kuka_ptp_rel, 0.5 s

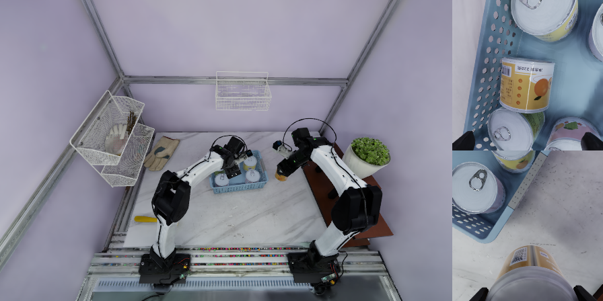R joints 8 98 89 -65 -10 -31, 364 -218 168, 23 22 -95, 66 -75 -1, 66. L joints -36 115 97 -45 -11 35, 415 32 128, 47 -13 -87, -84 -37 -40, 88. Camera -122 68 892, 63 -2 -77, -1 -100 1

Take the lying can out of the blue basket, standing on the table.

R: PTP_REL {A1 -0.29, A2 -0.02, A3 -0.06, A4 0.04, A5 -0.09, A6 -0.28}
R: GRIP(53.3)
L: PTP_REL {A1 -1.07, A2 1.50, A3 0.24, A4 2.47, A5 -0.65, A6 2.91}
L: GRIP(88.0)
